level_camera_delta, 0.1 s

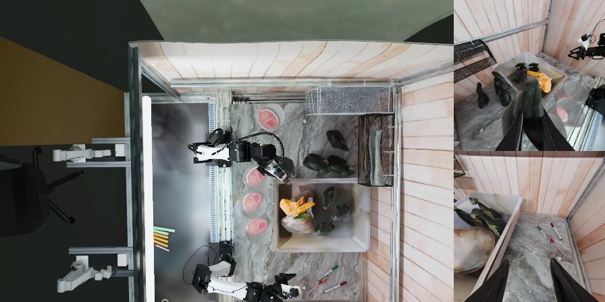R 306 1760 -690, 88 44 17, 19 1 -98, 60. L 206 1573 -152, 66 43 -61, -68 0 -74, 24. Camera 2020, -1 100 -3, 100 1 0

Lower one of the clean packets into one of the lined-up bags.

R500500500500500500500 L458491461494526504476
